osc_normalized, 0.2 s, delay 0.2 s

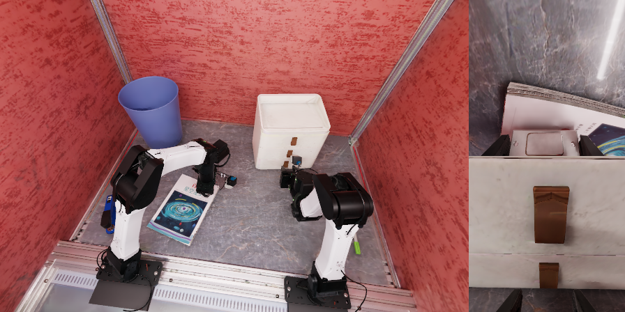R 448 -231 65, 95 14 -29, 14 -99 0, 40. L 323 103 42, -1 4 -100, -100 -3 1, 56. Camera -114 -32 821, 62 4 -78, 10 -99 2

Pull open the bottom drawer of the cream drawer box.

[0.003, 0.004, 0.005, 0.000, 0.000, 0.000, 0.09, 0.000, 0.000, 0.000, 0.000, 0.000, 0.000, 0.65]
